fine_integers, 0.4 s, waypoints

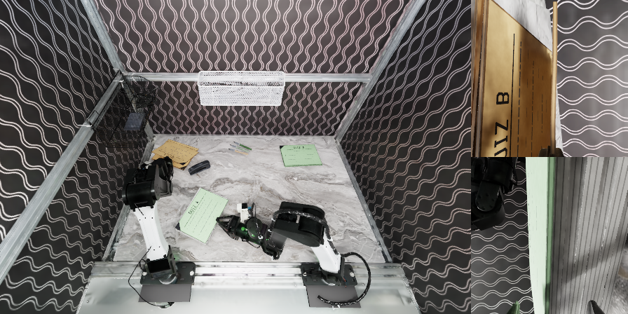R 187 115 51, 41 89 -20, -7 -18 -98, 46. L 524 417 60, 94 20 -27, 29 -10 95, 3. Camera -118 53 879, 63 0 -78, 0 -100 0
18735,11520,5064,-17411,3644,-3201,4563,52359,41719,5986,14238,15068,12975,274

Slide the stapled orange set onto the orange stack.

18971,11595,5184,-17320,3825,-3182,4678,52456,42700,6081,13999,15308,13333,0
